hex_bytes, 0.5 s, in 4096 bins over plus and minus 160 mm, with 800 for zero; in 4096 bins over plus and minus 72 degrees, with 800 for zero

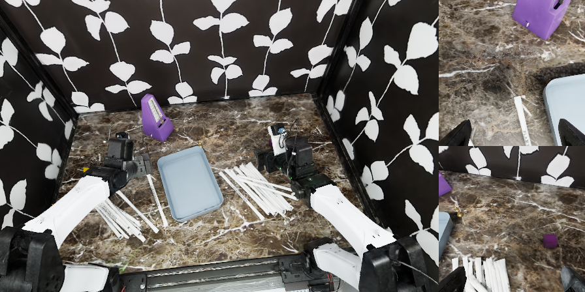R 144 702 477, -31 48 82, 94 3 35, 92. L -314 752 452, -10 77 63, 98 -4 21, 86. Camera 879, -2 82 57, 100 3 0

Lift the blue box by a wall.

B6E33D52C9A97C57DD000590ADE84E7814EA71B7AD
